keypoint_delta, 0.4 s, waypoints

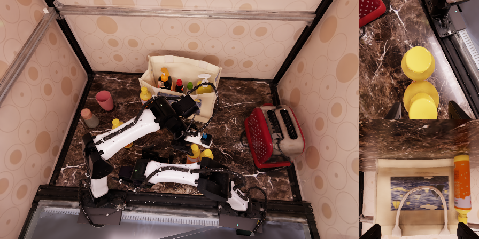R -74 821 324, 24 47 85, -96 0 27, 86. L 56 738 298, 50 83 -26, -45 -1 -89, 54. Camera 977, 0 87 50, 100 0 0

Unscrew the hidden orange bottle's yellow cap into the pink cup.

R499500500506499498497499502 L503503500495504501497503510
